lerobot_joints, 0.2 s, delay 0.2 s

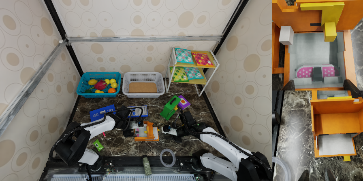R joints 23 59 27 -35 -39 -59, 149 -129 86, 3 70 -71, 100 -3 2, 24. L joints -35 83 40 -25 29 51, 192 67 60, -2 -59 -81, -100 3 0, 65. Camera -122 65 875, 64 0 -77, 0 -100 0
{"right_j1.pos": 22.8, "right_j2.pos": 58.7, "right_j3.pos": 27.5, "right_j4.pos": -35.3, "right_j5.pos": -38.8, "right_j6.pos": -58.7, "right_grip.pos": 26, "left_j1.pos": -35.5, "left_j2.pos": 82.5, "left_j3.pos": 40.0, "left_j4.pos": -25.1, "left_j5.pos": 29.0, "left_j6.pos": 50.9, "left_grip.pos": 69}

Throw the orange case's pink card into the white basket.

{"right_j1.pos": 22.8, "right_j2.pos": 58.4, "right_j3.pos": 26.0, "right_j4.pos": -34.8, "right_j5.pos": -39.2, "right_j6.pos": -58.2, "right_grip.pos": 25, "left_j1.pos": -35.5, "left_j2.pos": 82.8, "left_j3.pos": 40.1, "left_j4.pos": -26.2, "left_j5.pos": 28.1, "left_j6.pos": 51.4, "left_grip.pos": 71}
